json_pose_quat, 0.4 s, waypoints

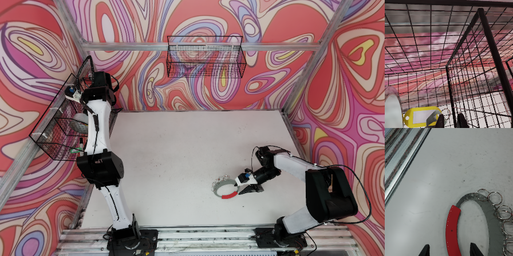R 179 -151 81, -24 73 -64, 95 31 -1, 35. L 445 507 321, 28 76 -59, 96 -20 20, 13. Camera -118 59 880, 63 0 -77, -1 -100 0
{"right": {"position": [0.179, -0.151, 0.081], "rotation": [0.344, -0.534, -0.733, -0.246], "gripper": 0.035}, "left": {"position": [0.445, 0.507, 0.321], "rotation": [0.211, -0.664, -0.594, -0.401], "gripper": 0.013}}

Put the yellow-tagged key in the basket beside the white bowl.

{"right": {"position": [0.179, -0.151, 0.082], "gripper": 0.036}, "left": {"position": [0.442, 0.477, 0.373], "rotation": [0.219, -0.667, -0.541, -0.462], "gripper": 0.014}}
